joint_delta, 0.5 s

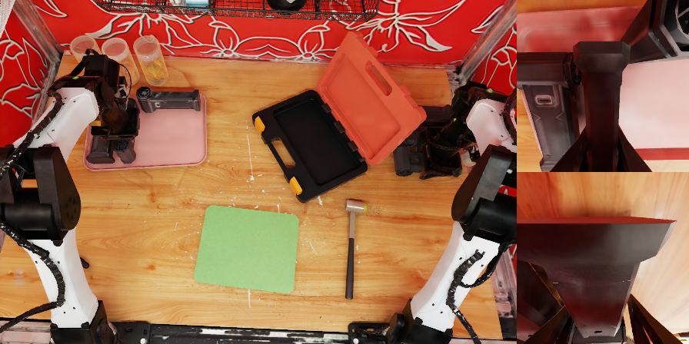R joints -18 130 103 -67 -6 73, 401 -422 18, -3 13 -99, -100 4 4, 63. L joints 1 126 100 -54 -1 -1, 468 310 38, 19 1 -98, 3 -100 0, 30. Camera -2 -4 852, 41 -1 -91, 0 -100 2

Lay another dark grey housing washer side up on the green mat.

R499485574418503499501 L500503506495500500470
